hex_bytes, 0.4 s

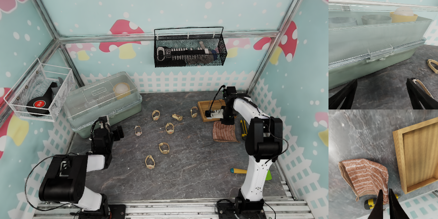R 327 803 566, 4 98 20, 15 -20 97, 9. L -300 772 516, -12 33 94, 99 -5 15, 90. Camera 872, -1 77 63, 100 1 0

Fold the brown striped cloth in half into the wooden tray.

861AA38B364988268DFFF800800800800800800000
